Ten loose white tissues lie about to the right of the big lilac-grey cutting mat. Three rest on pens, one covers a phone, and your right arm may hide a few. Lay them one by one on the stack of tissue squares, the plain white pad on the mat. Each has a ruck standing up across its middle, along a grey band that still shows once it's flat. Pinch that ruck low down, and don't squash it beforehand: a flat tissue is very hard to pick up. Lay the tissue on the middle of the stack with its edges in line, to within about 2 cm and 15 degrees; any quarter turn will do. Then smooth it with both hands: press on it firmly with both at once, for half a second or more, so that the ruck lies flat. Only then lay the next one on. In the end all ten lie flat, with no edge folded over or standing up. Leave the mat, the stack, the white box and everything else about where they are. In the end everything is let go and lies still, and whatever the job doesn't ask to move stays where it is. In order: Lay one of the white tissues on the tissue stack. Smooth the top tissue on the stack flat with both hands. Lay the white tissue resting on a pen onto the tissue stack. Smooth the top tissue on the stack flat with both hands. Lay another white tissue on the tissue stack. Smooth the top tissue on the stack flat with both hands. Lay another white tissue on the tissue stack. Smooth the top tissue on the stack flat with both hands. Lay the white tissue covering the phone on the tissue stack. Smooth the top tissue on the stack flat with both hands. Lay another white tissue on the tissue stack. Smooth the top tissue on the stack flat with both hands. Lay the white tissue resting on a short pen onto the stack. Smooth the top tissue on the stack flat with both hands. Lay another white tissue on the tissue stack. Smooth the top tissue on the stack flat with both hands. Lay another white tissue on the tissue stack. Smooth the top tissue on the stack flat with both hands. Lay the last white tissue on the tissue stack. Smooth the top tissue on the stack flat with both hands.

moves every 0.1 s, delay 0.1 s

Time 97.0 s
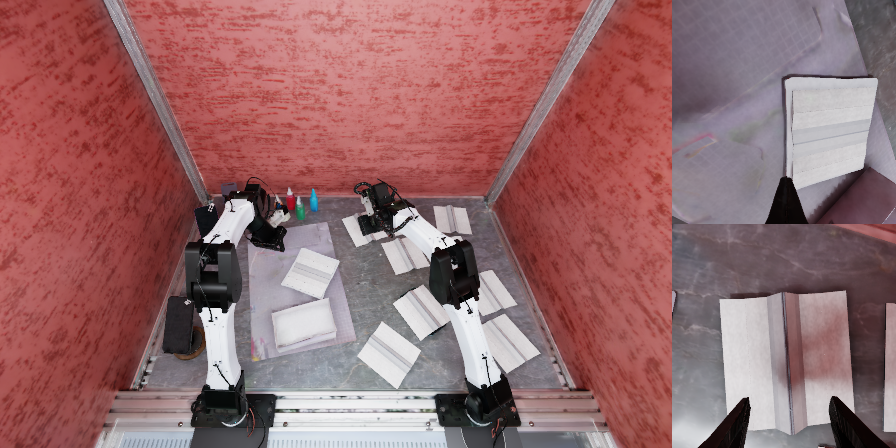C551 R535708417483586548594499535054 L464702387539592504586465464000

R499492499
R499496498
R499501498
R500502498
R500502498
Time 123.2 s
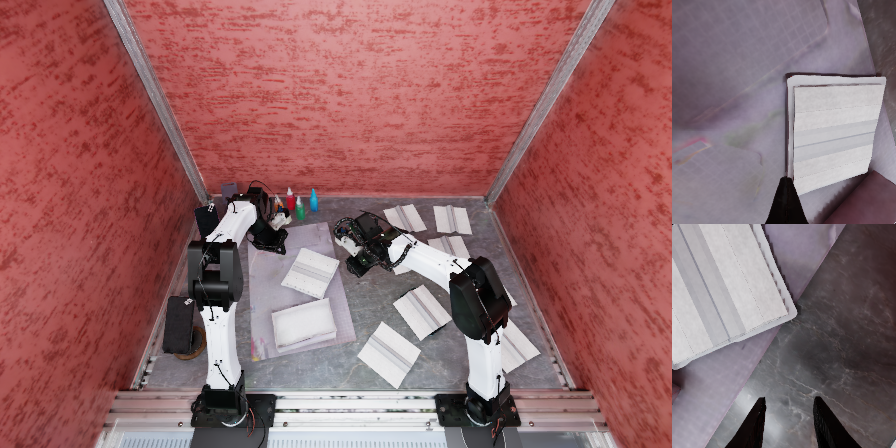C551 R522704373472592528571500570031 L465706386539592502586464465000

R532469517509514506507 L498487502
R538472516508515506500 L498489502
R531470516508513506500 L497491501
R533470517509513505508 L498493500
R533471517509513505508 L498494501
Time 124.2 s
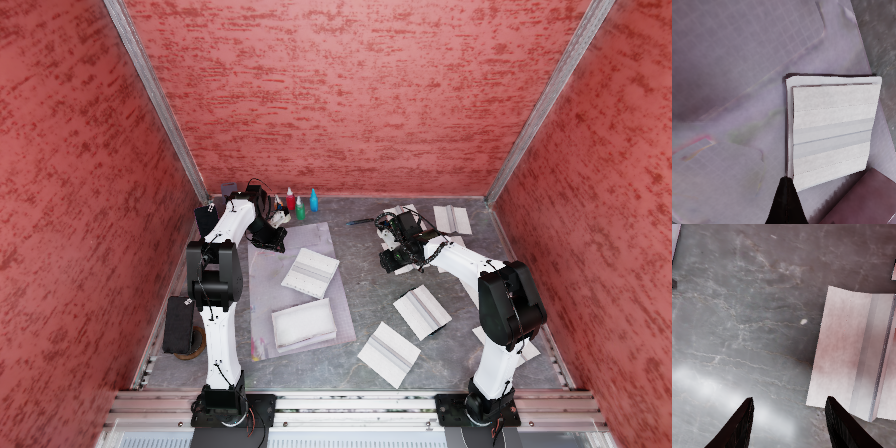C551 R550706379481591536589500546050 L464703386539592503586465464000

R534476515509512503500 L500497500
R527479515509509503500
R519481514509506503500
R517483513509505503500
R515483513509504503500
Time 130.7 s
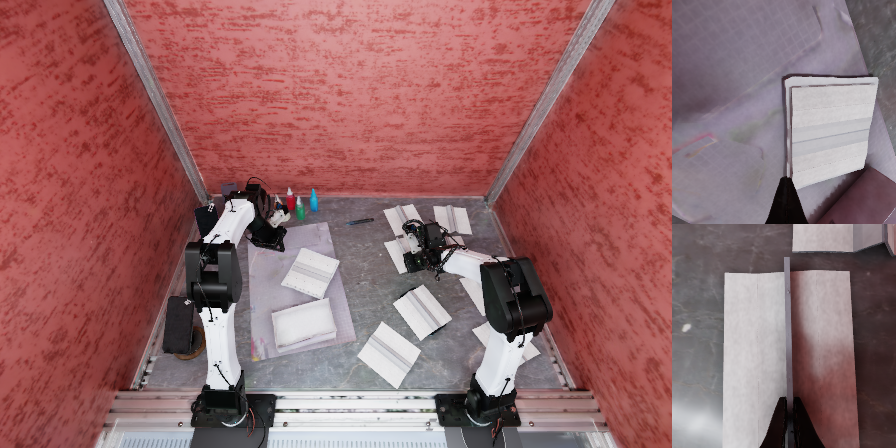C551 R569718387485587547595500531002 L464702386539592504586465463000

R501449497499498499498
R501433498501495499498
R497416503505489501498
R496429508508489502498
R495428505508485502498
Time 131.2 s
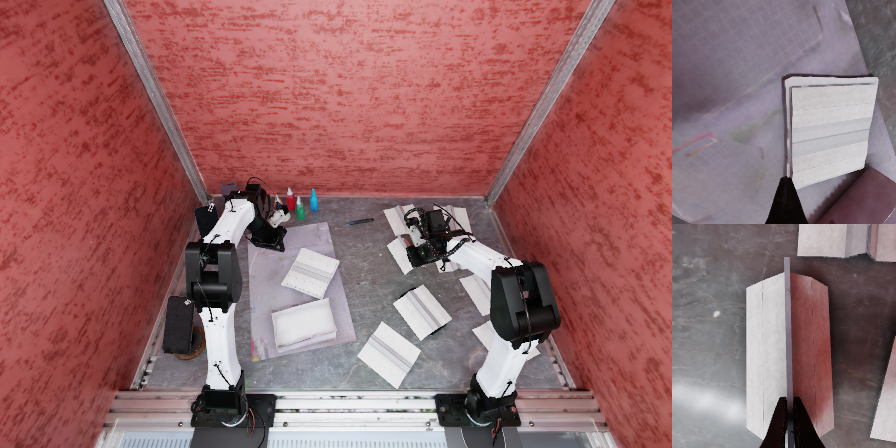C551 R569705385485590540594501535002 L464702386539592504586465463000

R484443498506482502498
R471446496506480502498
R464449497507480503498
R456458495508481503498
R451465496508482504498
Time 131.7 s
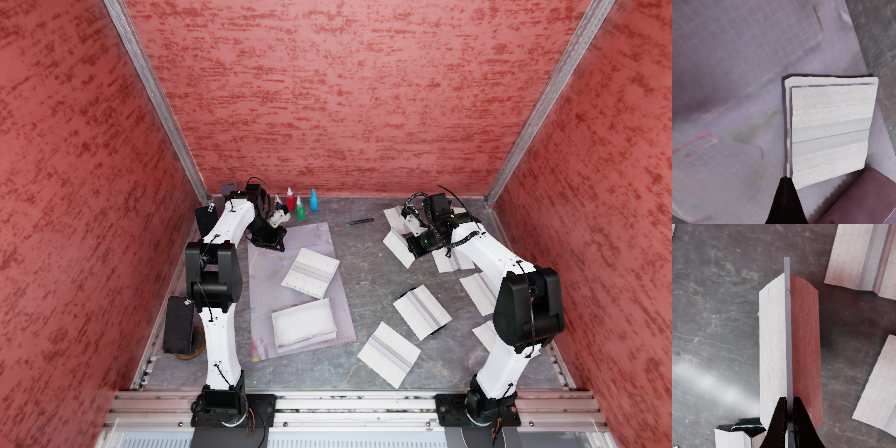C551 R563692382477591534586502551002 L464702386539592504586465463000

R450472496508483504498
R462474501508488504498
R462477504508488504498
R460481504507488504498
R452482503507486504498
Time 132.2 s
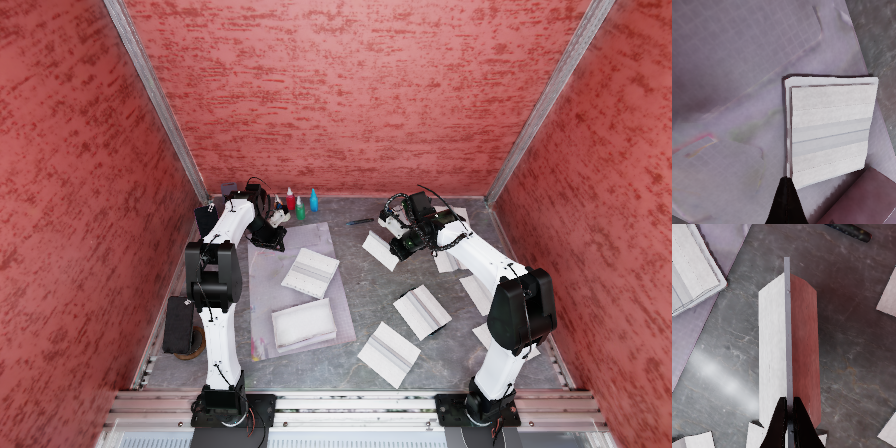C551 R548689377471591530576503565002 L464702386539592504586465463000

R460481503508488505498
R459480503508488505498
R458479503508488505498
R451479503508486505498
R458480503507488505498
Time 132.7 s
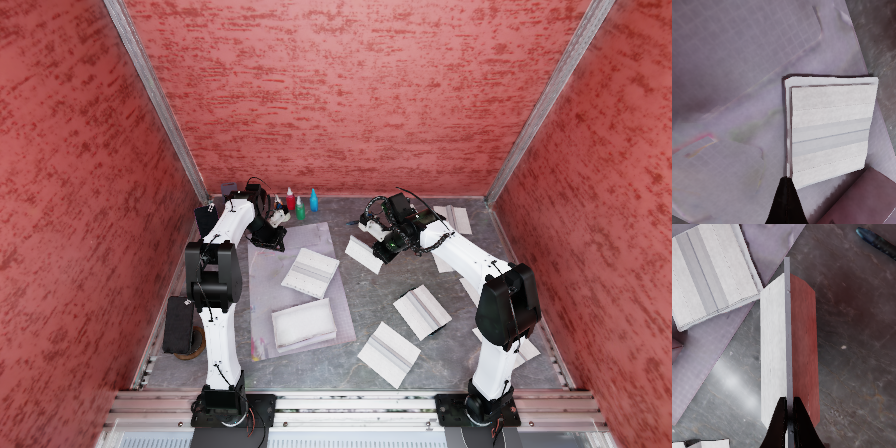C551 R534689374467591525566503575002 L464702386539592504586465463000

R458480501507488506498
R458480501506488506498
R451480501507486506498
R458480501507488506498
R457483499506488506498
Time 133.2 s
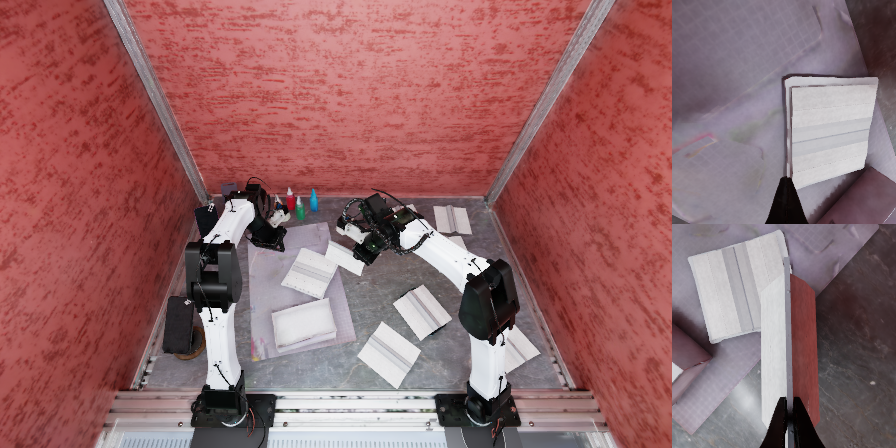C551 R519689372463591520555504584002 L464702386539592504586465463000

R457484500505488506498
R452484502506487506498
R459485501506489506498
R466489501505491506498
R472491506505494506498
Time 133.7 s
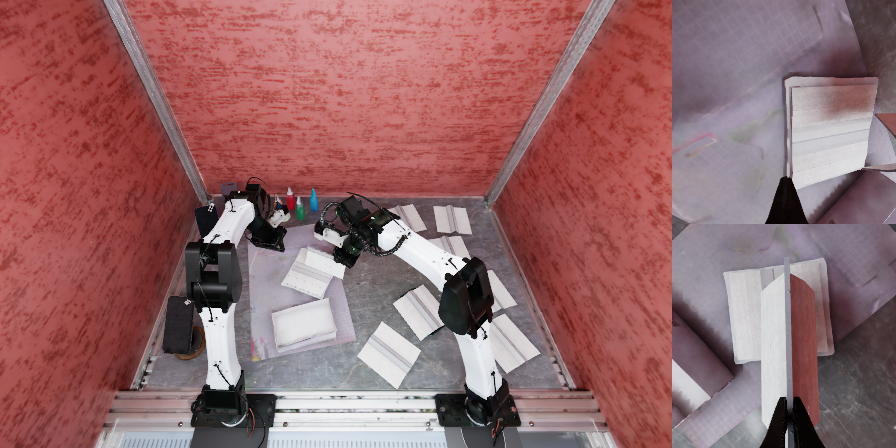C551 R506691369461591515544504590002 L464702386539592504586465463000

R473492510506495507498
R475492510506496507498
R476489509506496507498
R475484510507496508498
R476482511508497508498
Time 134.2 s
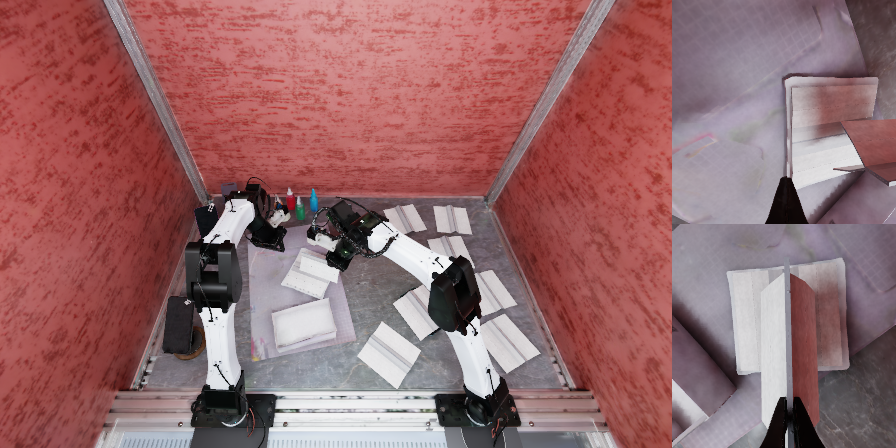C551 R501696369462592512542505591002 L464702386539592504586465463000

R477483510507497508498
R477484510507497508498
R477484511507497508498
R480483510507498508498
R482480510507498508498
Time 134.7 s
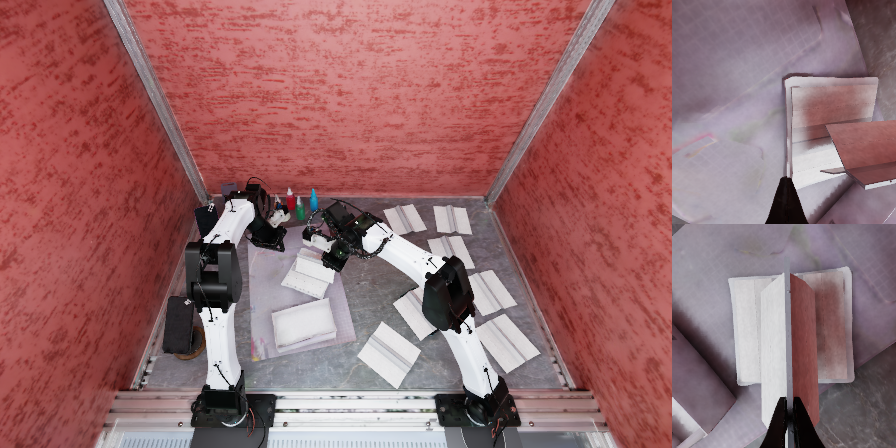C551 R498698370461592512540505591002 L464702386539592504586465463000

R483478510507498508498
R484478510507498508498
R484479509507498508498
R485480508507498508498
R486481508506498507498
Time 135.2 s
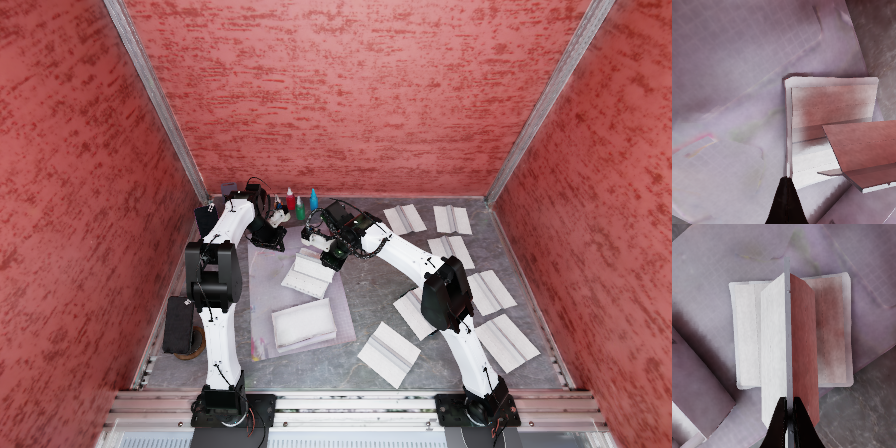C551 R497697371460591513540505592002 L464702386539592504586465463000

R489483506505499506498
R493487504504499504498
R498494501
R501496500
R502497499
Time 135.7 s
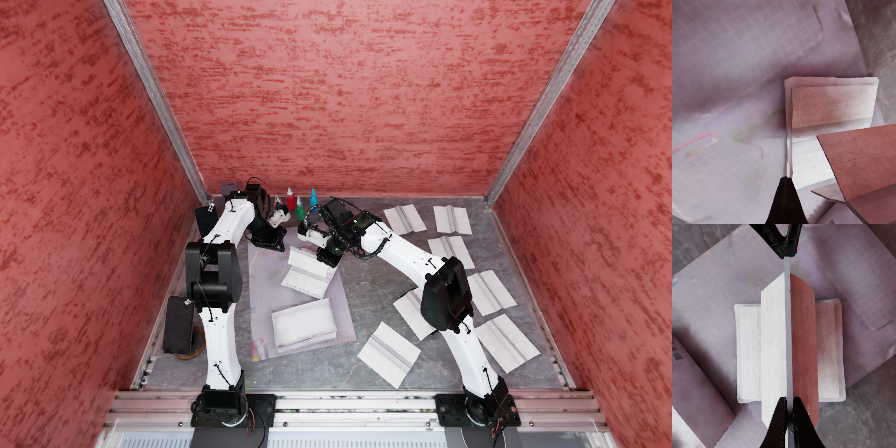C551 R493694373455588516539503592002 L464702386539592504586465463000

R502497499
R502497499
R502497499
R502498499
R502498499
R502498499
R502499499
R501501499
R501503499
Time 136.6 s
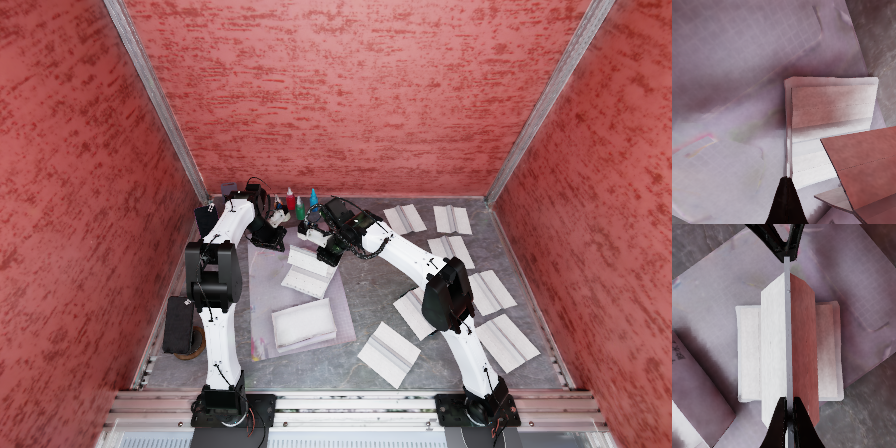C551 R493692373454587517538502592002 L464702386539592504586465463000

R501503499
R501502499
hold
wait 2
R501514500
R500527500
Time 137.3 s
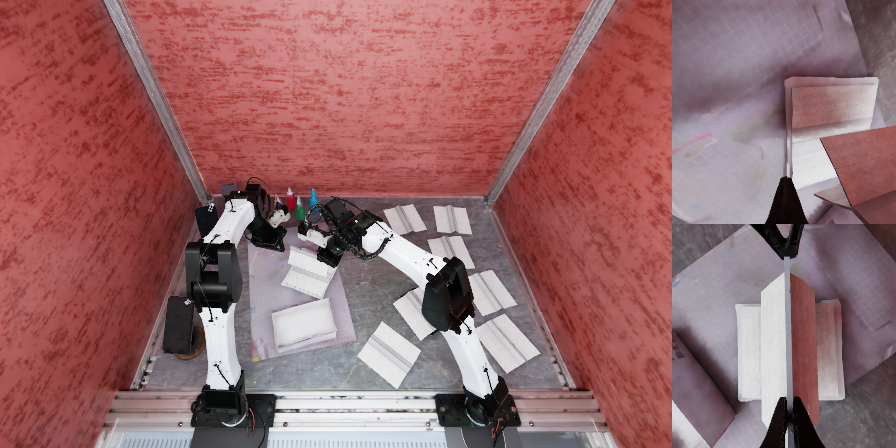C551 R494693372455588516538502592002 L464702386539592504586465463000

R499524501
R496523505
R493518507503500503498
R494522506503500503498
R495516505502500502498
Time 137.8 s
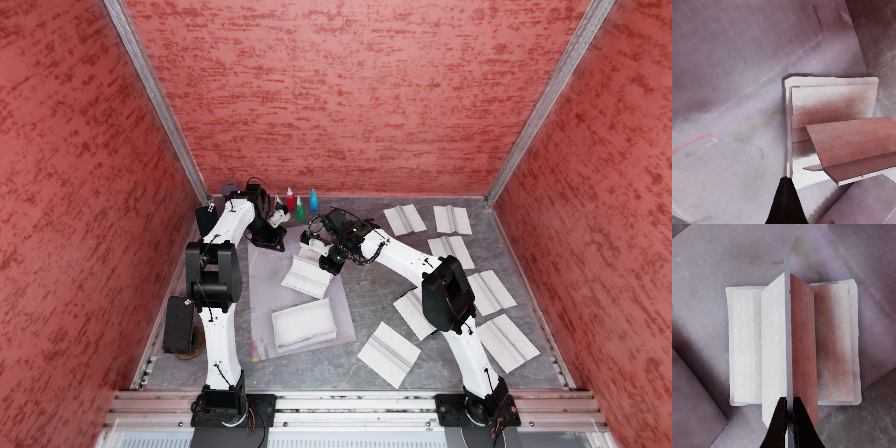C551 R495703371457589515538504592002 L464702386539592504586465463000

R494513506502500502498
R493512506502500502498
R495516505
R497519503
R497519503
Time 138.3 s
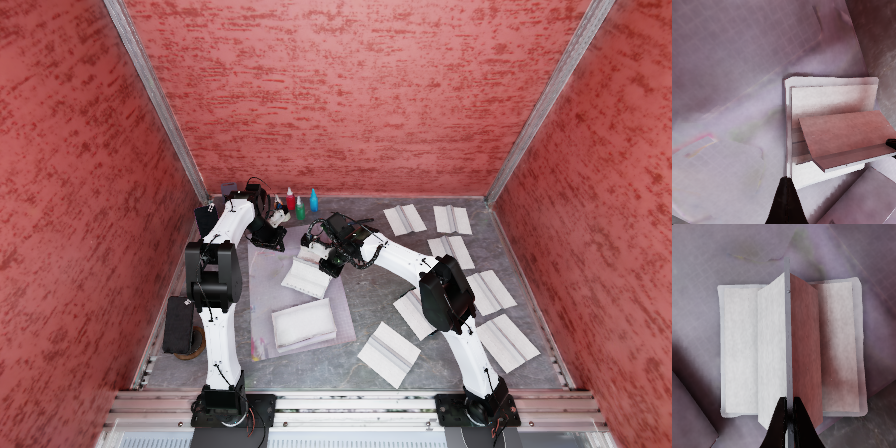C551 R495707371455588516538503592002 L464702386539592504586465463000

R496519503
R496520503
R497521502
R498521502
R498519501
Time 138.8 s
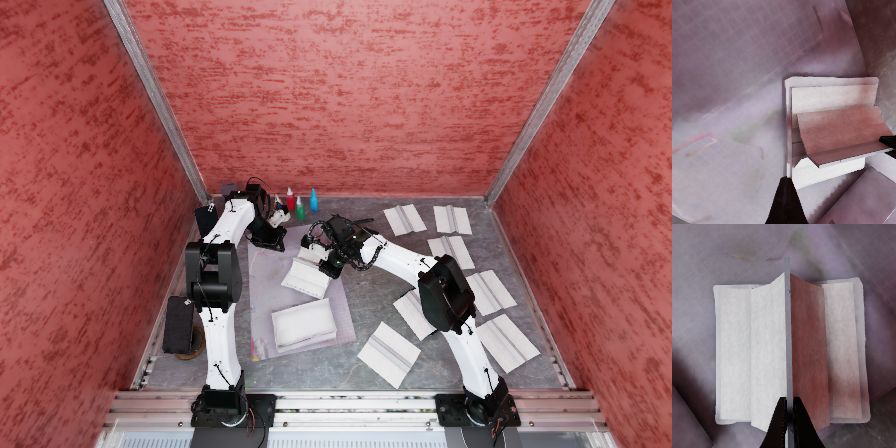C551 R494708372454587517538502592002 L464702386539592504586465463000

R498517501
R498518501
R498518501
R498518501
R499517500
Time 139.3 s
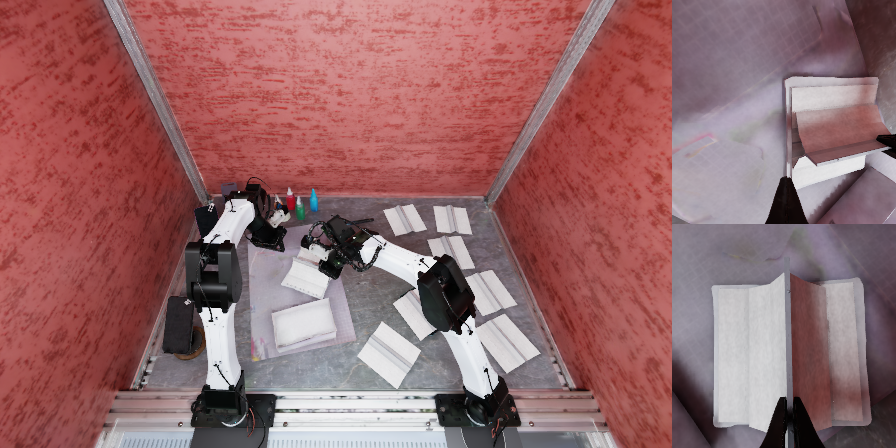C551 R494709372454587517538502592002 L464702386539592504586465463000

R499513500
R499506500
hold
hold
hold
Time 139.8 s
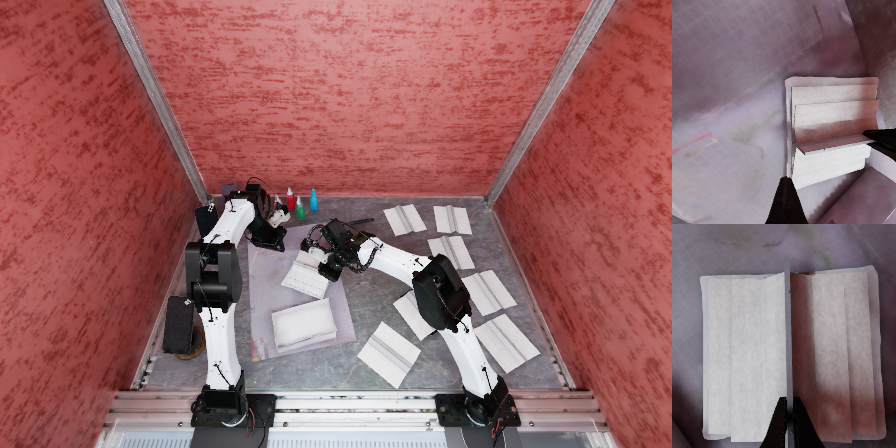C551 R494713372455588516538503592002 L464702386539592504586465463000

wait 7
R500498500501500501514
R500498500501500501512
R500499500500500500509
hold
hold
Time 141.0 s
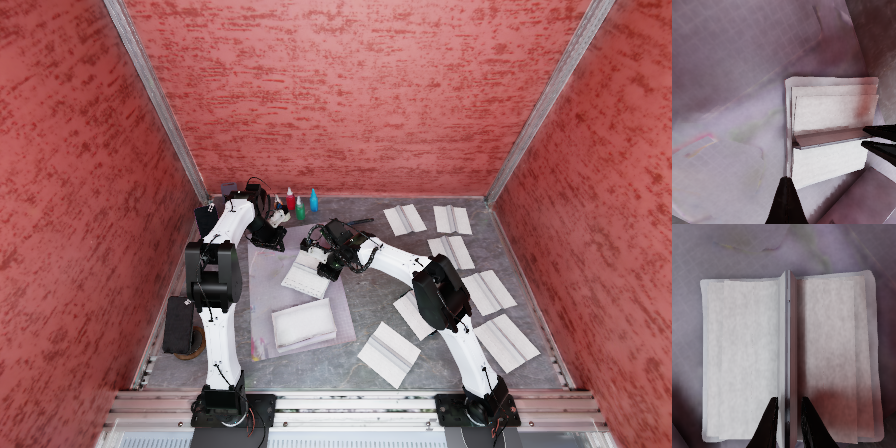C551 R494713372455588517538502593014 L464702386539592504586465463000

hold
L509505497
R501500499501500499500 L517510493
L515509493
L518504497
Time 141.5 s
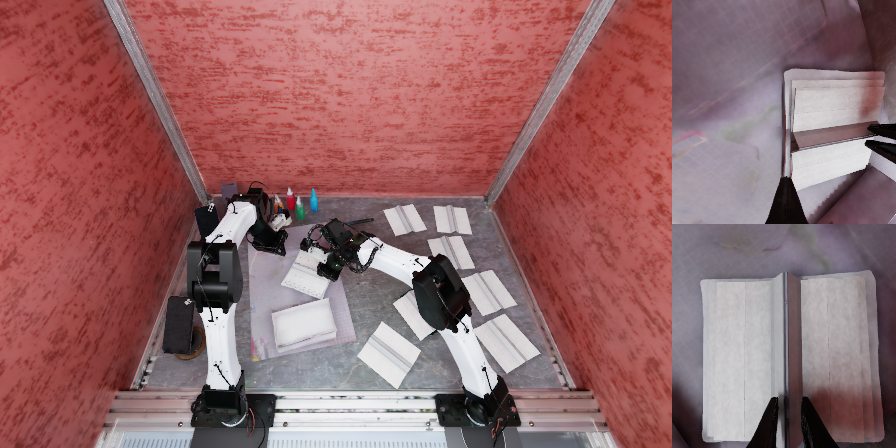C551 R493713372455588517538502593014 L466706383539592500586464465000

R502500500 L516497502506499499500
R503499501 L515497502506498499500
R502499501 L512492503506499500500
R501497501 L510490505507499500500
R500496502502501500500 L508489506507499500500
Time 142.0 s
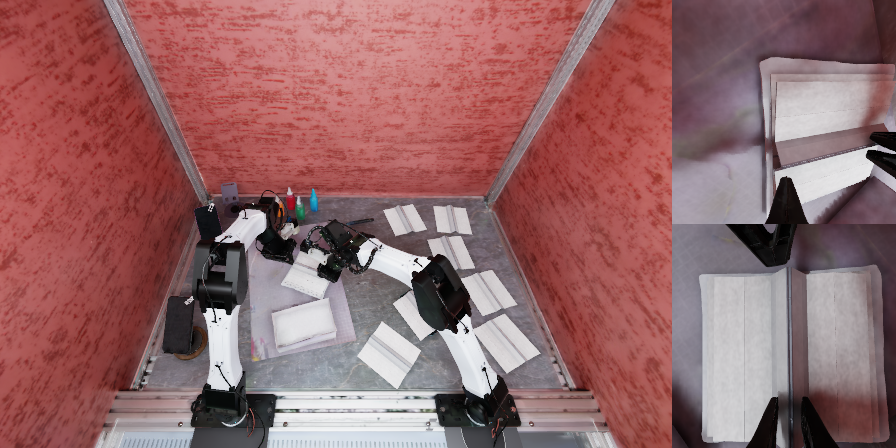C551 R494714372456588516538502593014 L471712381539592498586463466000

R500496501 L506491504506499500500
R500496501 L506492504506499500500
R499495501 L507493504506500500500
R499495501 L507492504506500500500
R499496501 L506490504506500500500
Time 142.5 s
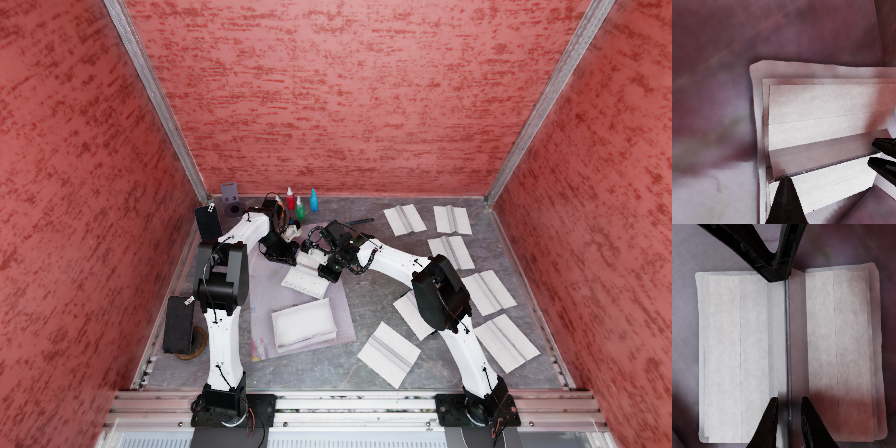C551 R494714372456588518538501592014 L473714380539592499586463466000

R499496500 L504488504505500500500
R499496500 L502487505505500500500
R498497500 L501486505505500500500
R498498501 L502486505505500500500
L502486505505500500500
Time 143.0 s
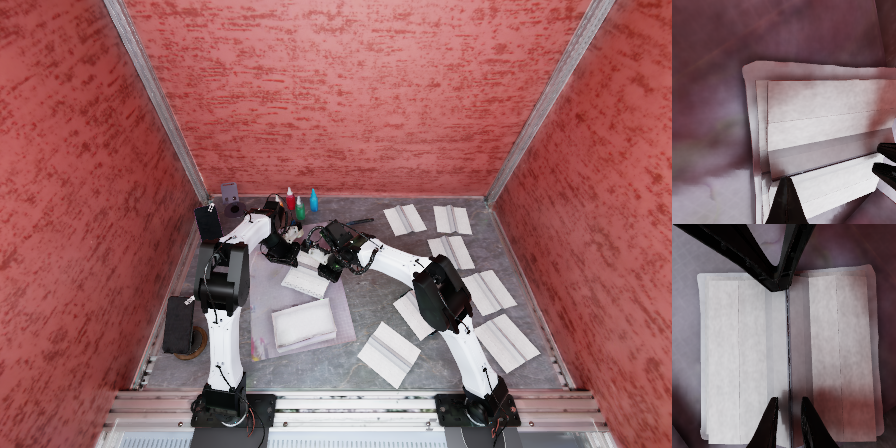C551 R494713372456588518538500592014 L474715380539592499586463466000

L501487505505500500500
L501490504504500500500
L500496502
hold
L500503499
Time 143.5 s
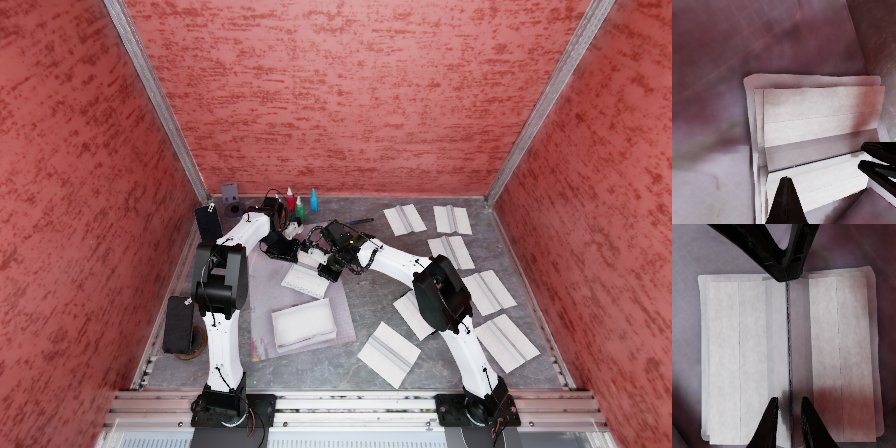C551 R494713372456588518538500592014 L474711382539592504586465464000

L500502499
L500502499
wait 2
R499501500501500500494 L501506501
R500502501501500500494 L501511502
R500506500 L501516502
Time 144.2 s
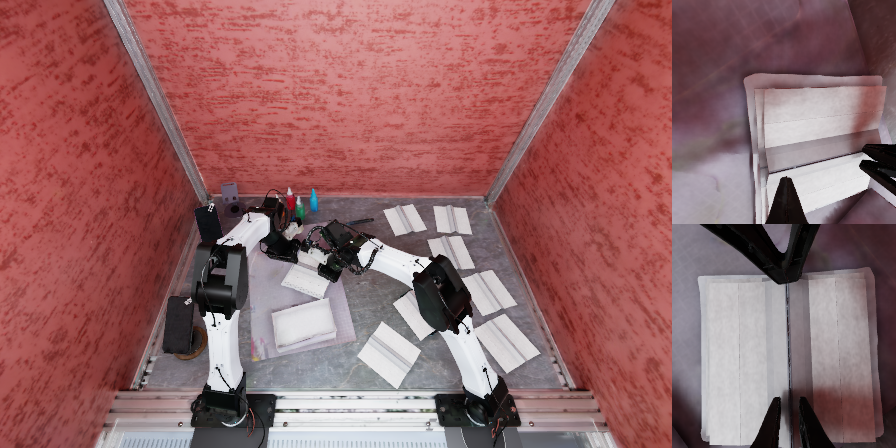C551 R494713372456588519538500592008 L475712382539592504586465464000

R501510499 L501520501
R502514498 L500522500
R503517497 L500524500
R503515497 L500521500
R504516497498500498500 L500520500497500501500
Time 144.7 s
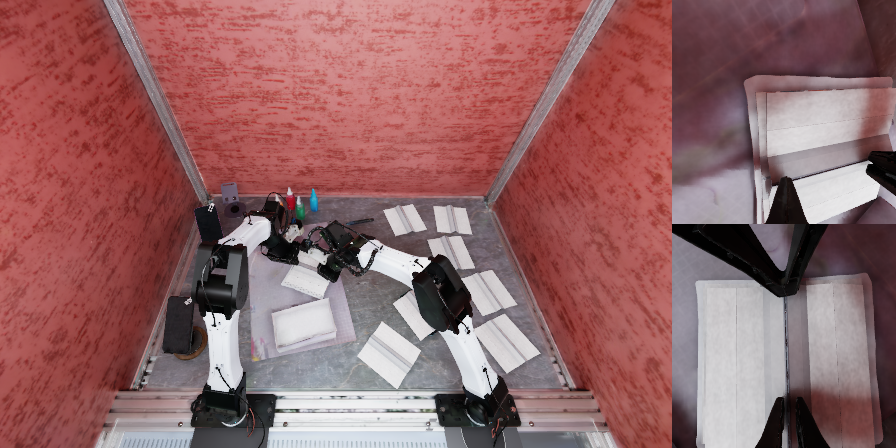C551 R493714373454587520538499592006 L475715382539592505586466463000

R505519496498500497500 L500519499496500501500
R506522495497500496500 L499520497495500501500
R507525494497500495500 L499521496495500501500
R507526494497500495500 L499521496495501501500
R508527494496500495500 L499520496495501501500
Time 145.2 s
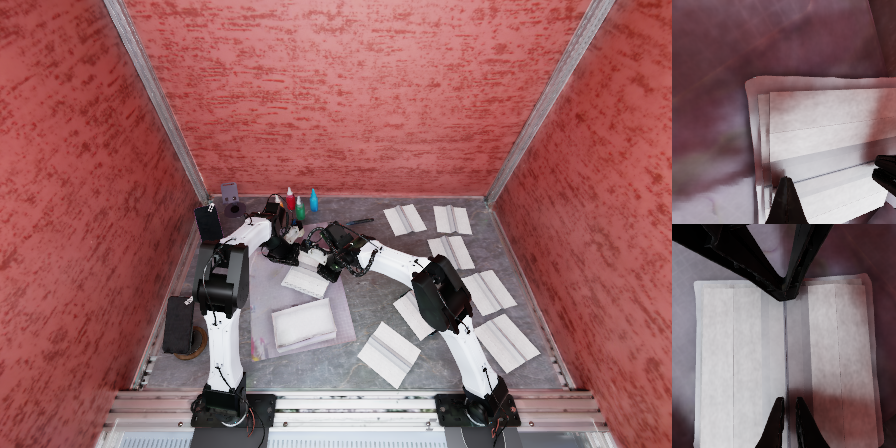C551 R493714373454586520539499592006 L475717382539592505586466463000

R507526494496500495500 L499519496495501501500
R507525494497500495500 L499517496496500501500
R507525494497500495500 L498517496496500501500
R507525494497500495500 L498517496496500501500
R506523494496500495500 L499517496496501501500
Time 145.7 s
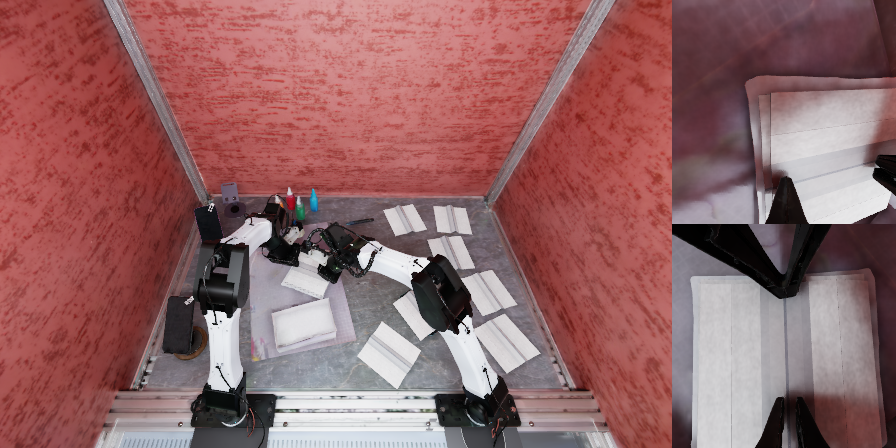C551 R494715373455587520539498592006 L475717382539592505586465463000

R506523495497500496500 L499517496496500501500
R505521495497500496500 L499516496496500501500
R505517495497500496500 L499516496496500501500
R505517495497500496500 L499516496496500501500
R505516495497500496500 L498516496496500501500
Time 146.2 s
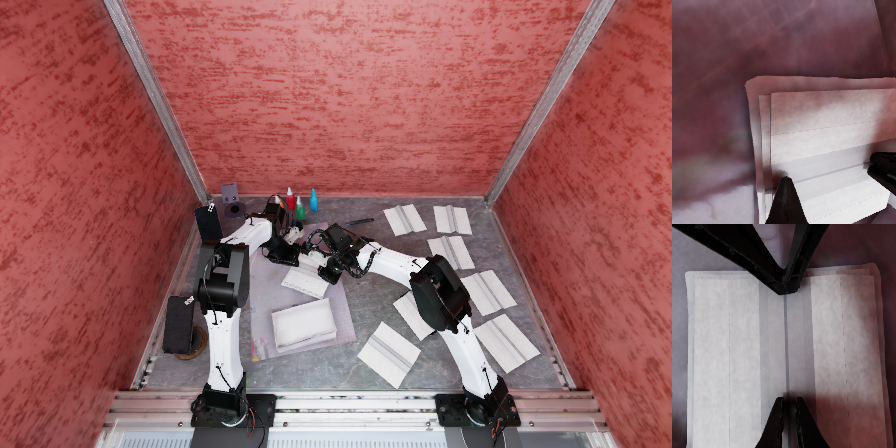C551 R494716373455587520539498592006 L475717382539592505586465463000

R505516495497500496500 L498516496496500501500
R505516495497500497500 L498516496496500501500
R505515495497500497500 L499516496496500501500
R505515495497500497500 L499515496496500501500
R505515495497500496500 L498516496496500501500
R505516495497500496500 L499516496496500501500
R505515495497500496500 L499515496496500501500
R505515495497500497500 L498516496496500501500
R505515495497500497500 L499516496496500501500
R503502497497500498500 L499503498497500500500
R501489500498500500500 L500491499498499500500
R502466500 L499470500
R503444500498502500500 L498451500
R509432498499503501510 L492448504
R514427497501505502510 L484455505
R521429493502506502506 L479465501
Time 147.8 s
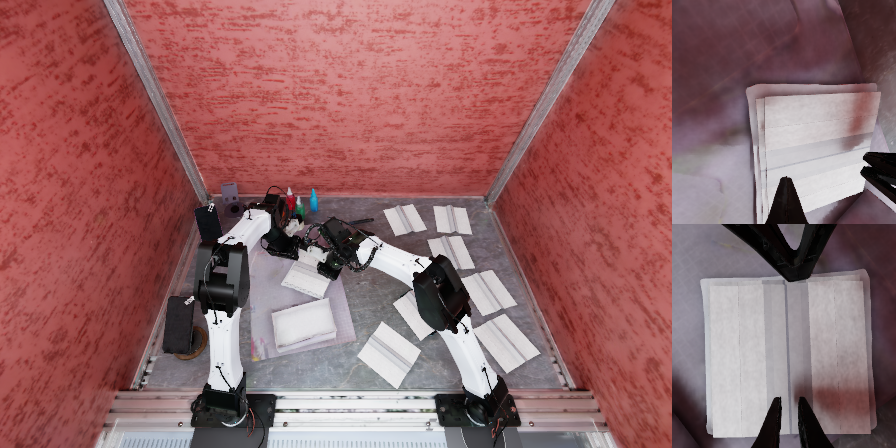C551 R495710372459589517539501592012 L475709384538592504587465464000

R529434490503506504506 L473475502
R537443489505506505506 L472484504
R545456486504506505500 L474491505
R532464496505505505500 L482493503
R527465499506504507506 L490491501
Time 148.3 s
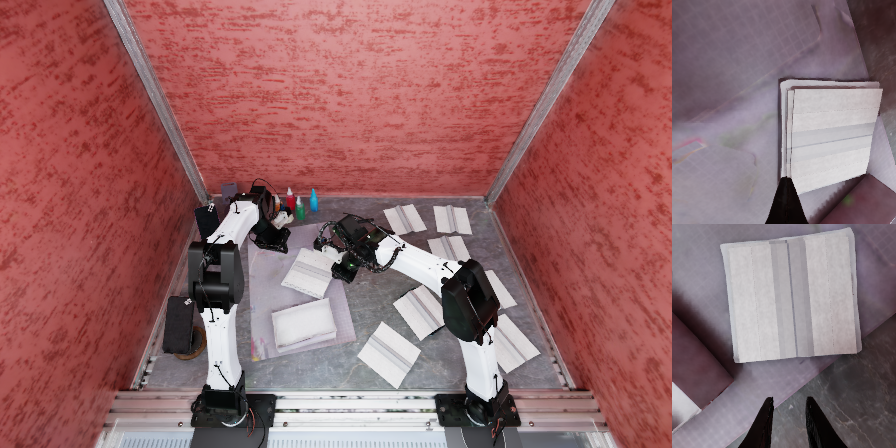C551 R508701364463591516544502590020 L466704386538593504587466466000

R527466497507504508506 L496488500502502498500
R536467491507504507500 L498487502502502498500
R525463497508503508500 L498487502502501498500
R520463495509503509506 L499488502
R520468489508503508506 L499493500
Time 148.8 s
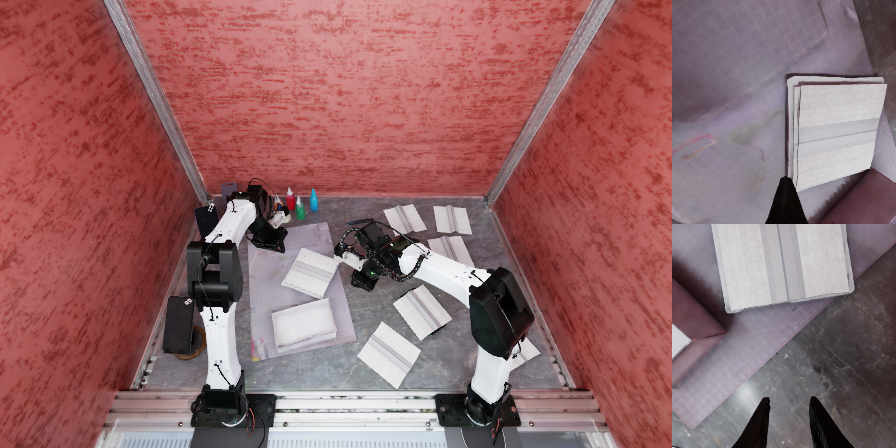C551 R521701358464592518549502587027 L464703387538593503587466464000

R527474480507503507500 L501495499
R520472489507503507500 L501496500
R515472488508504507506 L501496501
R513476484508504507506 L501496501
R517481474507505506500 L500496501
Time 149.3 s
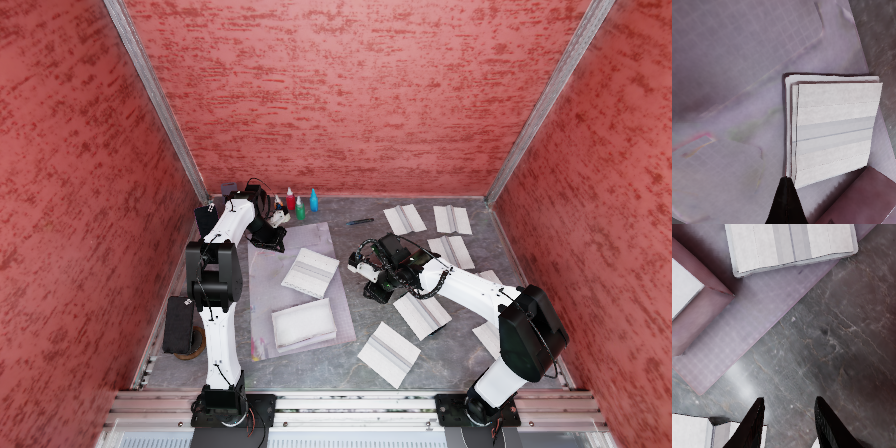C551 R531700349464591520551502586034 L464703386539592502586464464000

R510478482507504506500 L500497501
R505478481507504507506 L500497501
R505481479507504507506 L500497501
R510486469506505506500 L500497501
R506483479506504506500 L500497501
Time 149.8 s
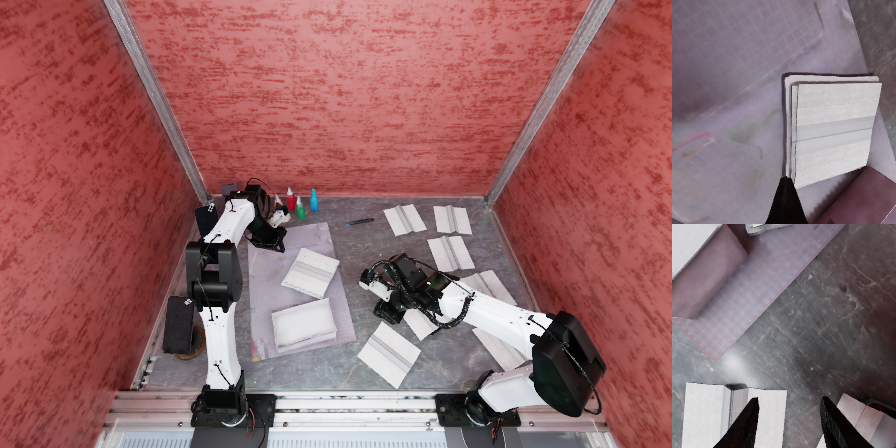C551 R538702336465591522554500584041 L464703386539592502586464464000

R505483481506505507506 L500497501
R507485478505506506506 L500497501
R511489468505506506500 L500497501
R507486478505505506500 L500497501
R509489478504506505506 L500498501
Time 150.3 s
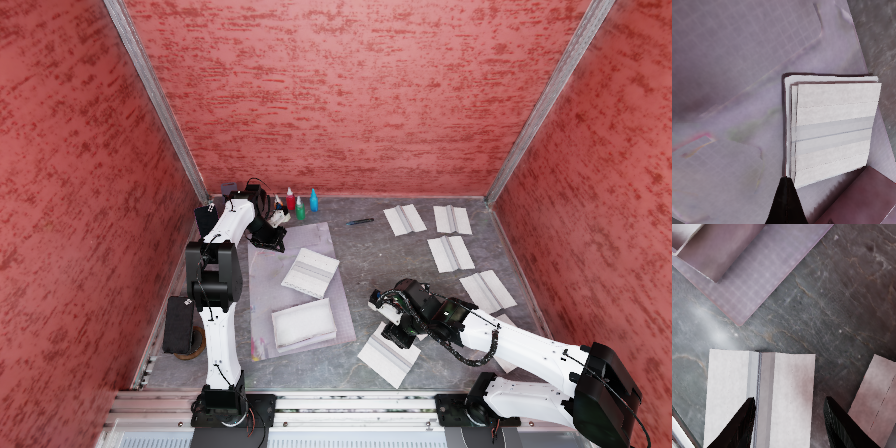C551 R542703322464590525556500583046 L464703386539592503586464464000

R511492476503507504506
R513495468502506504500
R512493476502506504500
R511496484502507504500
R510500489502507503500
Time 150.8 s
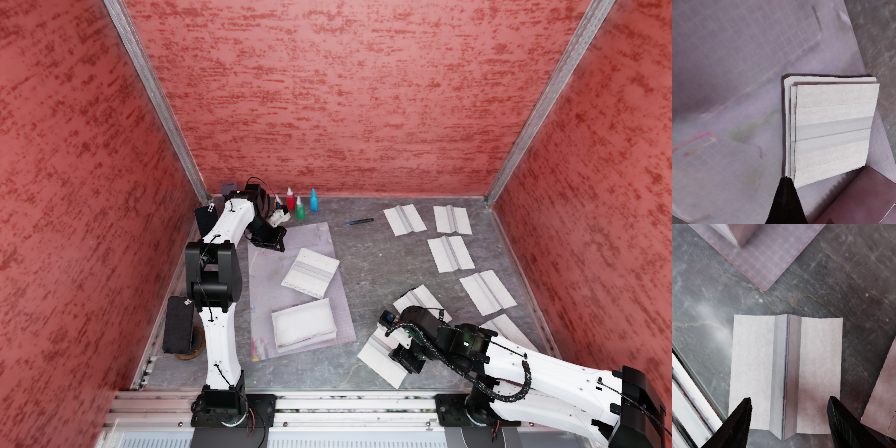C551 R547705310463589527558499582051 L464702386539592503586464464000

R509502489502506503500
R506499492502505504500
R504496495502505504500
R502494497502504504500
R501494498502504504500
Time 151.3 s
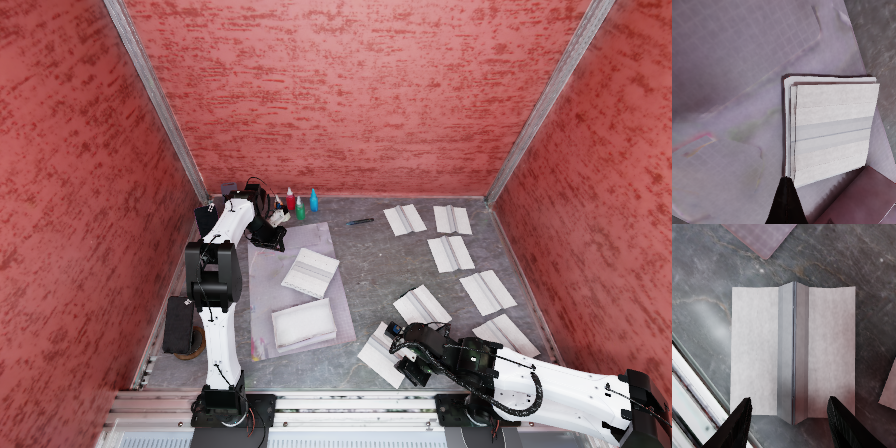C551 R550709305465589528560499580051 L464702386539592503586464464000

R502494498502503505500
R502494498502503505500
R501494497503503505500
R499492499502503504500
R498491502502503504500
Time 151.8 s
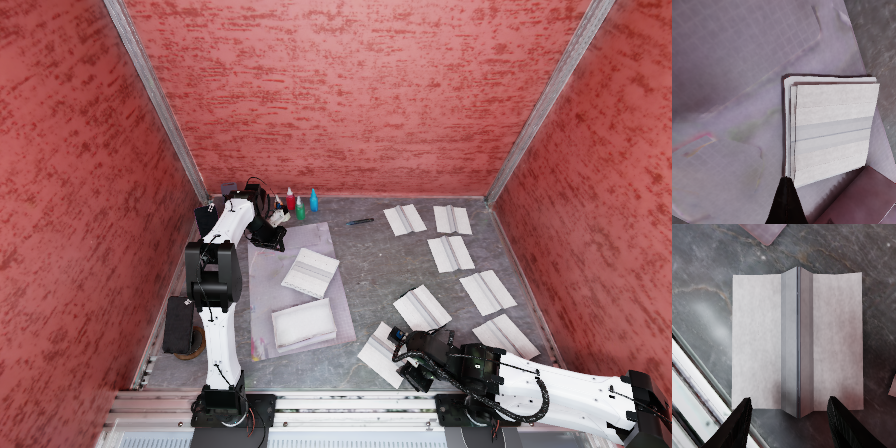C551 R552711302465589529561499579051 L464702386539592503586464464000

R498490504502503504500
R498489504502502504500
R498489504502502504500
R498489504502502504500
R497490504502502504500
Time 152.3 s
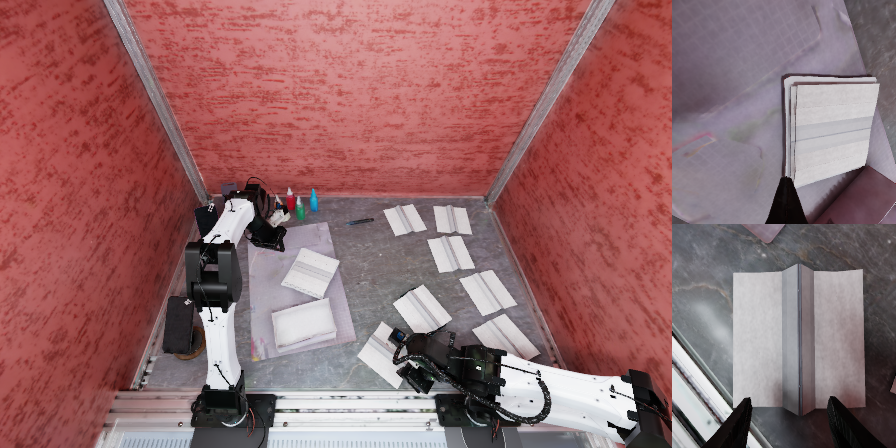C551 R552711302465589529562499579051 L464702386539592503586464464000

R497492503502501503500
R497493503
R497494502
R497495501
R497496501
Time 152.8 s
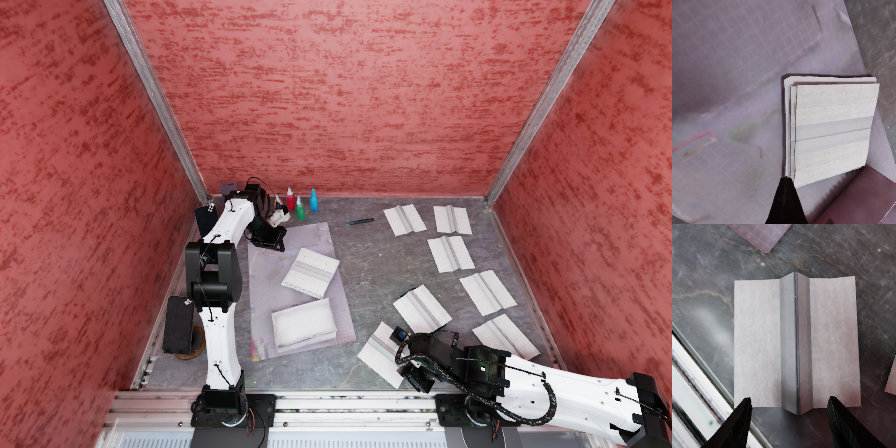C551 R552709303463587531563499578051 L464702386539592503586464464000

R498498501
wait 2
R500508503
R501515505500499500500
R501521506
R502523503499496500500
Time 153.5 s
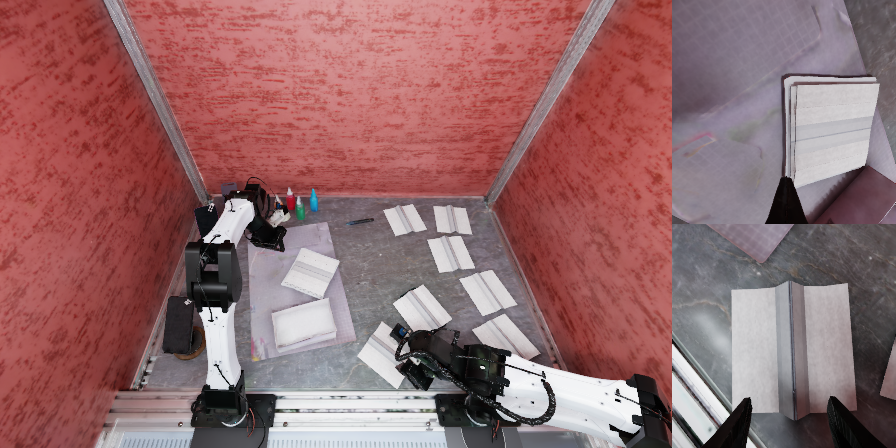C551 R552709305462587533565499576051 L464702386539592503586464464000

R499521500499495500500
R497516500500496501500
R496516498499496501500
R497516498499497501500
R498516498499497501500
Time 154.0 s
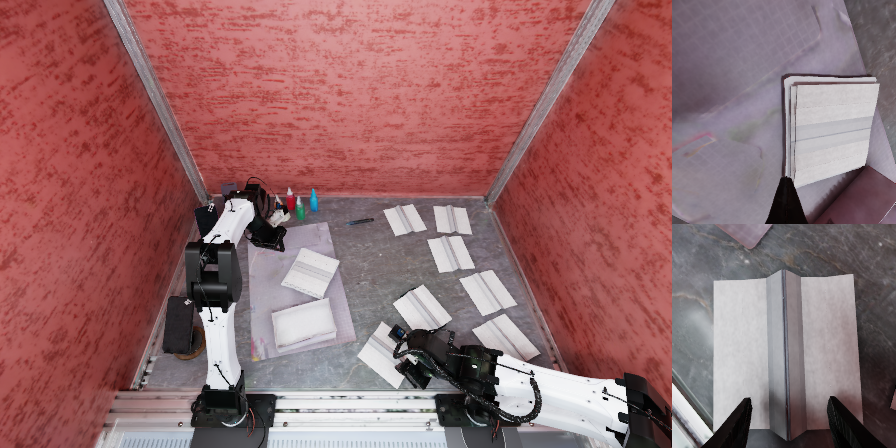C551 R552715306463587532564499577051 L464702386539592503586464464000

R499516499
R499513499
R500510498
R500508497
R501508497
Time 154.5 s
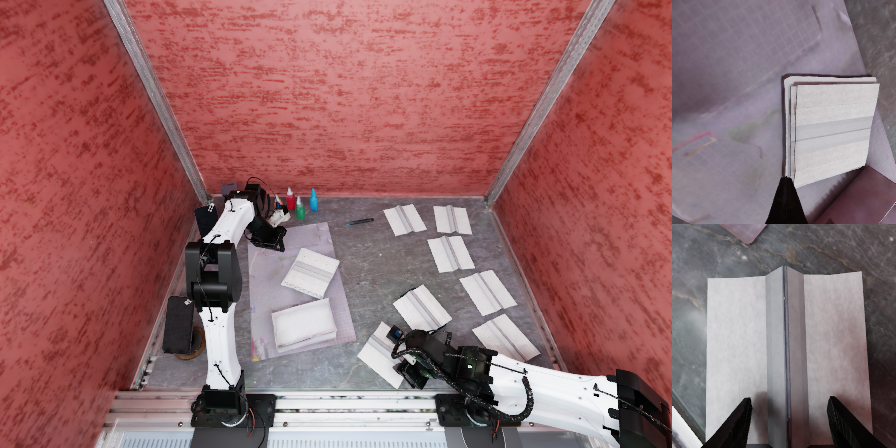C551 R551717306462587532563499577051 L464702386539592503586464464000

R502508496
R502508496
R502507496
R500504498
hold
